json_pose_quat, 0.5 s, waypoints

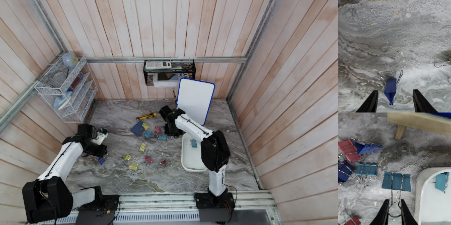R 349 -98 110, 21 -4 -98, -11 -99 2, 20. L 249 330 93, 26 -5 -96, -29 -96 -3, 49. Camera -115 -60 895, 63 -1 -78, -2 -100 0
{"right": {"position": [0.349, -0.098, 0.110], "rotation": [0.014, 0.993, -0.052, 0.108], "gripper": 0.020}, "left": {"position": [0.249, 0.330, 0.093], "rotation": [0.005, 0.980, -0.148, 0.132], "gripper": 0.049}}

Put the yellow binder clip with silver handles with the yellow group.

{"right": {"position": [0.339, -0.104, 0.129], "rotation": [0.011, 0.992, -0.053, 0.116], "gripper": 0.000}, "left": {"position": [0.270, 0.247, 0.098], "rotation": [0.050, 0.901, -0.418, 0.104], "gripper": 0.073}}
